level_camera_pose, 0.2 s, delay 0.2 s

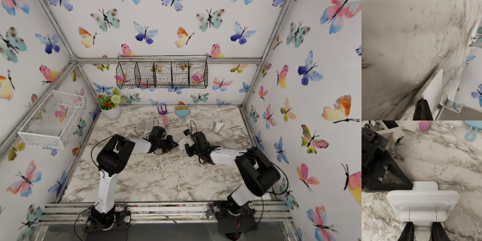R 45 802 474, -43 67 60, 81 1 58, 21. L -25 856 511, 74 60 30, 55 -80 25, 0. Camera 875, 0 77 64, 100 0 0
R511701368457567560581501558021 L494714378574560530555420525000

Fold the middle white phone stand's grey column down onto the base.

R511706369473589537581500558016 L489709376574560530555420525000
